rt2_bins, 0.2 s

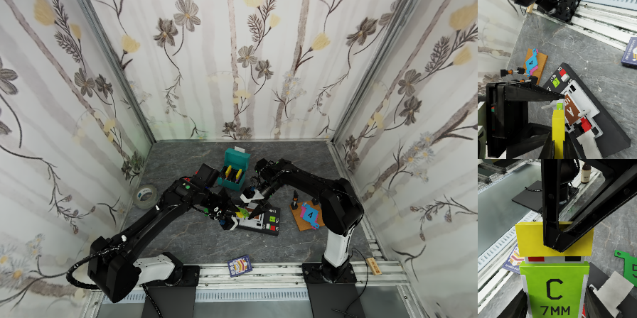R 197 15 170, -52 68 -51, 82 56 -9, 54. L 179 59 219, -6 -73 -69, -49 62 -61, 10. Camera -130 52 908, 63 -1 -78, -2 -100 0

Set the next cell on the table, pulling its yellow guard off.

0 126 135 136 139 132 127 220 130 125 125 130 127 129 248
